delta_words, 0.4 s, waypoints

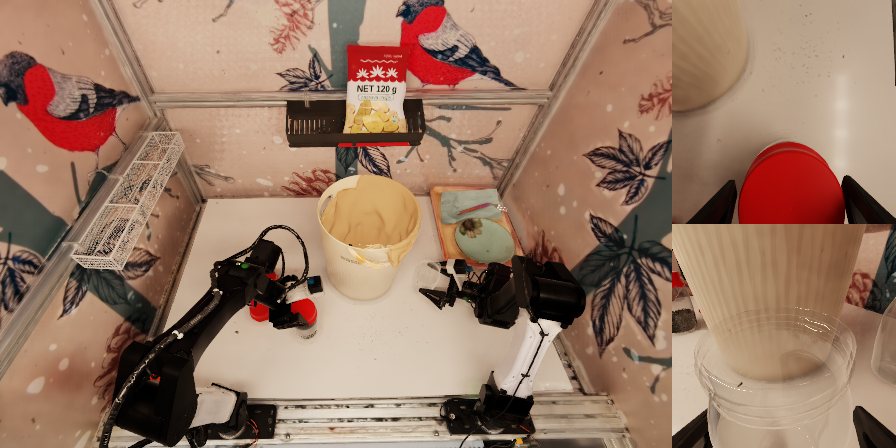R 271 826 474, -90 10 42, 43 2 91, 93. L -88 759 347, 56 83 5, 11 -1 -99, 71. Camera 889, 0 77 64, 100 0 0

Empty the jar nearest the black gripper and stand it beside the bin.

R right 31 up 35 near 20 cw 9 tipright 4 open 1 L right 0 close 48
